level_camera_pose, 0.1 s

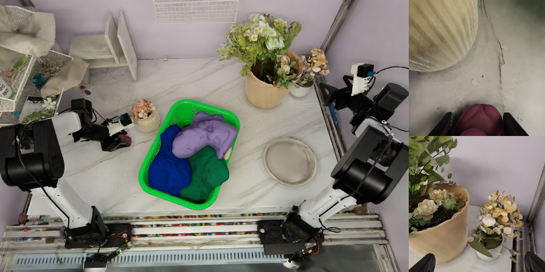R 431 645 545, -36 19 91, 93 4 36, 91. L -302 836 433, 54 81 22, 37 1 -93, 48. Camera 859, 0 88 47, 100 0 0
R608661386464519591593504536091 L425709358554581522537501407048

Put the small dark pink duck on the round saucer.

R607659386464518591593501537091 L424709358554581522537501407039
